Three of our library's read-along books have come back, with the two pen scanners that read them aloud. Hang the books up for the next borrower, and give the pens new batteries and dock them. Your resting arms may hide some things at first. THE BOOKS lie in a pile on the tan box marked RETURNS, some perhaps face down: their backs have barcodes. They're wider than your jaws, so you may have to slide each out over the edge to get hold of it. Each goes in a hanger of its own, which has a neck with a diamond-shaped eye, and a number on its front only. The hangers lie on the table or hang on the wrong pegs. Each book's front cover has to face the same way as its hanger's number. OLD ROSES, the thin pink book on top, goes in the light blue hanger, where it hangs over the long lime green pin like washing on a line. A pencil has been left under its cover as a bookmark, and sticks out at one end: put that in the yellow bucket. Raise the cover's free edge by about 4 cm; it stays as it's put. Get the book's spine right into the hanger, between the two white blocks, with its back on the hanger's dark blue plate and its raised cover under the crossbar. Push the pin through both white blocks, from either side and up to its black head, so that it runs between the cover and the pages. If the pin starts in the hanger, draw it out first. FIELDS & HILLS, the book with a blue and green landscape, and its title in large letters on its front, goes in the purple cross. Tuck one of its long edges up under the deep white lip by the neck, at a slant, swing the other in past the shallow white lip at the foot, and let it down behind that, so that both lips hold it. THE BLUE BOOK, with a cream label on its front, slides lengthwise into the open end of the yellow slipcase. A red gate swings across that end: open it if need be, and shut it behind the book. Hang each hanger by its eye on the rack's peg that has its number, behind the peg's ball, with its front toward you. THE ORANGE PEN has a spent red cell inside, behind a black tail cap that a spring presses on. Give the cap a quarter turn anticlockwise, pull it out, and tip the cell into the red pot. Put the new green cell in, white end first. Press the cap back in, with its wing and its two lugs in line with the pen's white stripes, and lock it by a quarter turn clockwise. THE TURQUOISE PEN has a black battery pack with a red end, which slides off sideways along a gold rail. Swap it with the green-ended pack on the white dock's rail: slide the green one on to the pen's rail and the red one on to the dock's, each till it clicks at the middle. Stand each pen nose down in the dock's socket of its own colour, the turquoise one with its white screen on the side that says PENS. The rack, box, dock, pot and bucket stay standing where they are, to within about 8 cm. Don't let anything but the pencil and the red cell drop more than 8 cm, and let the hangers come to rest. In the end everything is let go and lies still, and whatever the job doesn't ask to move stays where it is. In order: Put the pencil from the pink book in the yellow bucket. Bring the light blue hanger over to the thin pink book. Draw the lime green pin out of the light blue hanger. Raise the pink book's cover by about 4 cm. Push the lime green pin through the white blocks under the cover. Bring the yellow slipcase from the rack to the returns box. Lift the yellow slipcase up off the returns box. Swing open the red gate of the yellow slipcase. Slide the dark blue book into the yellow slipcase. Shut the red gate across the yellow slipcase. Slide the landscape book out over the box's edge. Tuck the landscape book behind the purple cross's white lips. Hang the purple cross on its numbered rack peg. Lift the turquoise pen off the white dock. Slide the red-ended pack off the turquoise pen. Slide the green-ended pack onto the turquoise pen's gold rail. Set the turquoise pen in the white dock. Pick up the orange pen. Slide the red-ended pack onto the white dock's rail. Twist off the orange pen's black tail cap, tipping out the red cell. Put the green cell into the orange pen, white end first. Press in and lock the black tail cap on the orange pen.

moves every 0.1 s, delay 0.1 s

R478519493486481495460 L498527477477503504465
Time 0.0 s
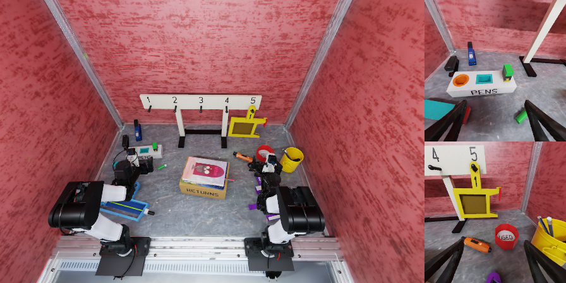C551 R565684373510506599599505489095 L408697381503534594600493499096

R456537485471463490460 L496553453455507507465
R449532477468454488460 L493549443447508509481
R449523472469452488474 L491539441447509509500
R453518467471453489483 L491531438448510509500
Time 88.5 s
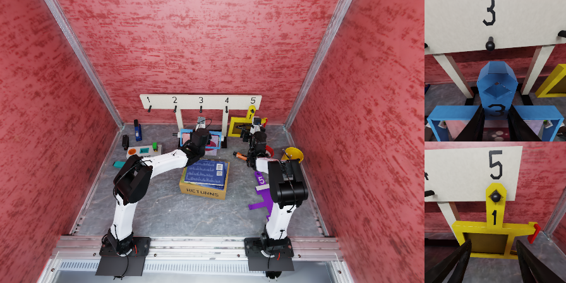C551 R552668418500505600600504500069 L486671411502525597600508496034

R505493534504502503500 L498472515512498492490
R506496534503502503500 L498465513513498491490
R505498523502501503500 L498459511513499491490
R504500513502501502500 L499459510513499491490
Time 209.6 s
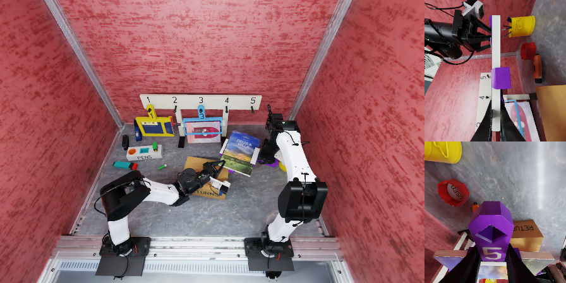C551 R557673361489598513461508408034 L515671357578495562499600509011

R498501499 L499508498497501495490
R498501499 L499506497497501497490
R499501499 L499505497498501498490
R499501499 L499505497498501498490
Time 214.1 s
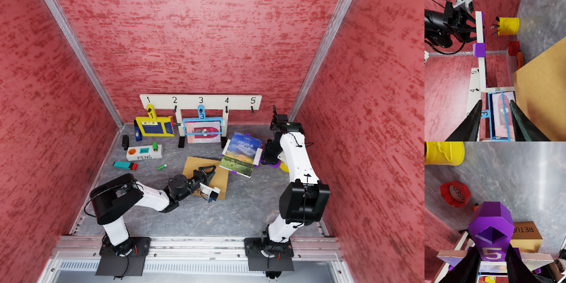C551 R560673361487598516462510408034 L501680354575508565492600497047

R508460540518484481490 L441527511478492520500
R510469552527477472490 L438528510476491520500
R509484549527474466490 L435525509474490519500
R510482549529474463490 L435521508472489518500
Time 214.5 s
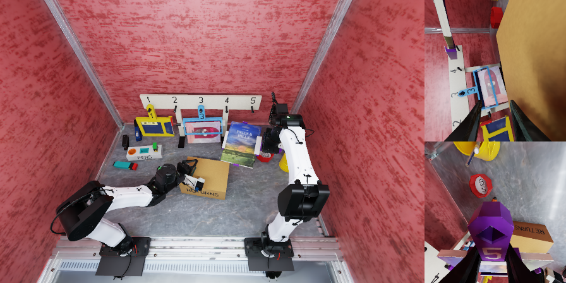C551 R560662371497595532478531407034 L478685364557533575476594477048

R509472551533475462490 L436517506471489517500
R508463554536475462490 L436516503470489516500
R507457555537476461490 L436523496468490517500
R505454556537477460490 L437528492466491517500
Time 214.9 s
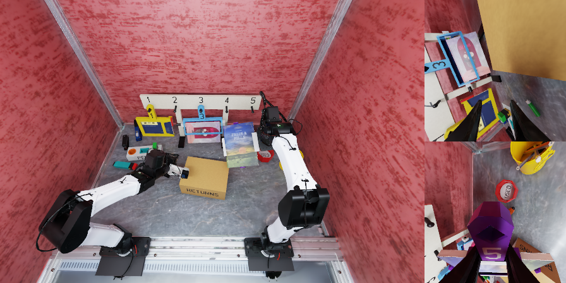C551 R560661382511583555517553417034 L452688372530560574470580448048

R502450555538479459490 L438532490464492517500
R499445552539479459490 L437537490463491517500
R497440548541480458490 L436537489462491516500
R496434544543481458490 L435532489463491515500
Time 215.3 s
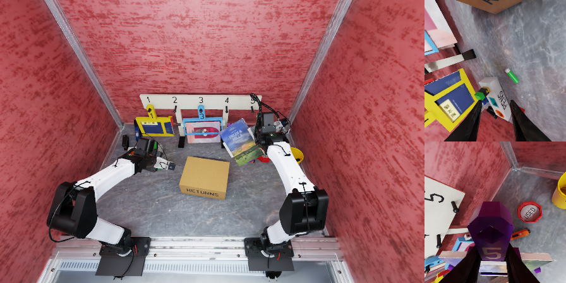C551 R558658394516562577557558442034 L428696376504584554471553420048

R493432539544482458490 L435527490464491514500
R490430535545483458490 L435525490465491513500
R488434530546484458490 L438524491467491511500
R486439528546484458490 L441525492469491509500
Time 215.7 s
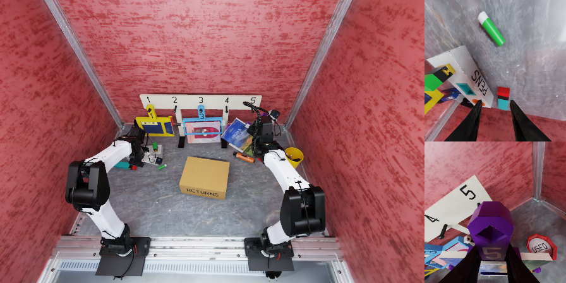C551 R556652403513533594587542473034 L402704379480595523482519404048

R489457525543486458490 L467517494480496503500
R493472522540489459490 L493509495489501497500
R501494520529495471490 L511502493495504494500
R507508520521500484490 L517500497497505493500
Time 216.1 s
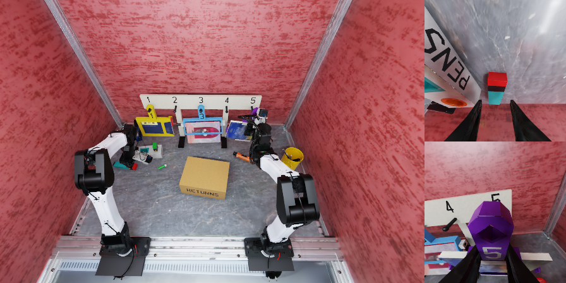C551 R551653411499506600599511500034 L386709380470595504492502400048

R507512519516502492490 L517500498498505493500
R506515519513502496490 L517500498498505493500
R507501512513503498490 L517500498498505493500
R508486506514504499490 L517500498498505493500
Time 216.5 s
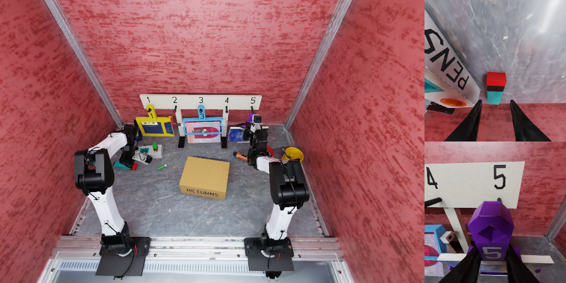C551 R551667417497505600600502503034 L386709379470595503492501400048

R508472502515504499490 L515500499498504494500
R508467501516504499490 L512500500499503495500
R508471501514504499490 L508500500500502496500
R508473501513504499490 L504501499
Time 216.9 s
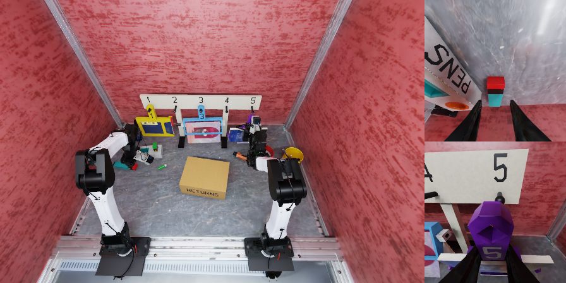C551 R551668418497503600600502503034 L390709379473596503488500401048

R507476501512503499490
R507479501511503500490
R505483501509503500490
R503487501506502500490
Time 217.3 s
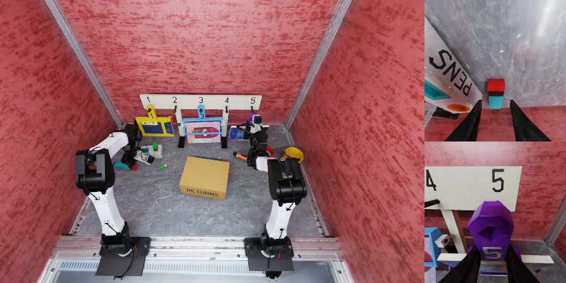C551 R552664418498497600600501502034 L391709379475597503487500401048

R501490500504501500490
R499493500
R499495500
R499497501
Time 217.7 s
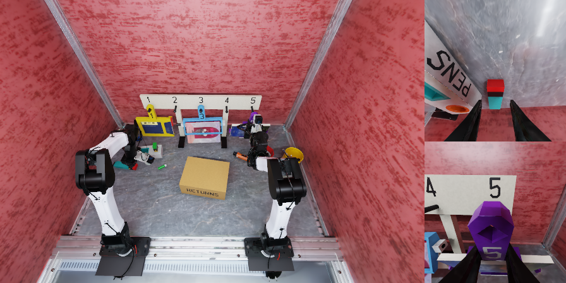C551 R553662418500493600600500500034 L391710379475597503487499401048

R499499501 L499499501
L499498501
L499498501
L499498502
L499498502
L499498502
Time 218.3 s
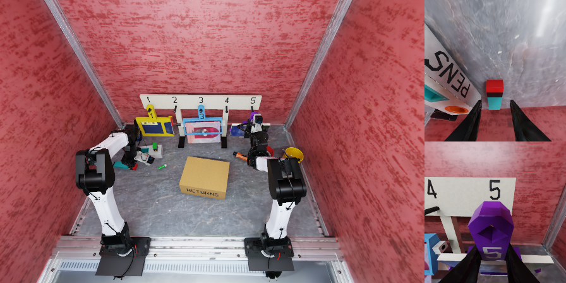C551 R553661418500492600600500500034 L391710378475597502487499401048

L500498501
hold
hold
hold
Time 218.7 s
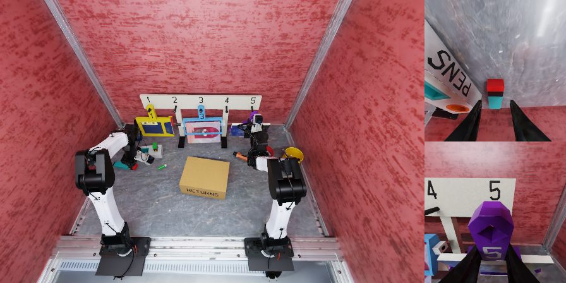C551 R553661418500492600600500500034 L391709379475597503487500401048

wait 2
R499508503498499500490
R499514506497499500490
R499517508496500500490
R500515506497500500490
R500509507
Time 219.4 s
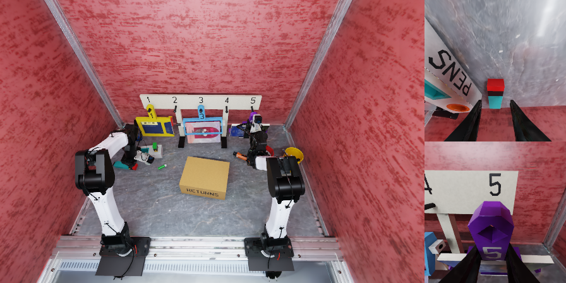C551 R553665420500494600600500500034 L391709379475597503487500401048

R500503508
R500499509
R501499508501500500490
R501500508
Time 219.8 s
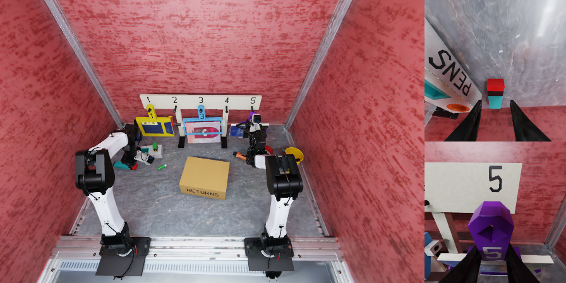C551 R553665422500494600600500500034 L391709379475597503487500401048

R501502507
R502503507500500500490
R502502504
R502503502
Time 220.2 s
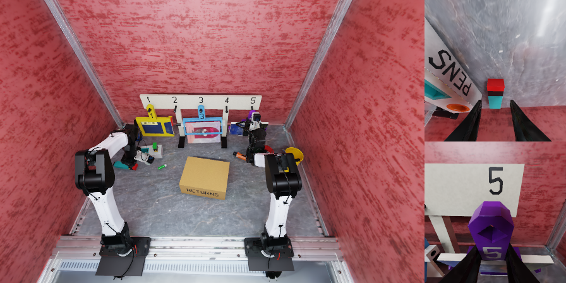C551 R552665425500493600600500500034 L391709379475597503487500401048

R502502500
R502502500
R502502500
R502502500
R502502500
R502502500
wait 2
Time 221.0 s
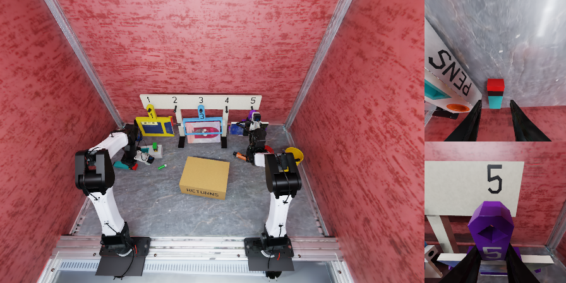C551 R553665425500493600600500500034 L391709379475597503487500401048

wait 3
R499506503498500500490
R499512507497500500490
R499514508491500500490
R499518509485501500490
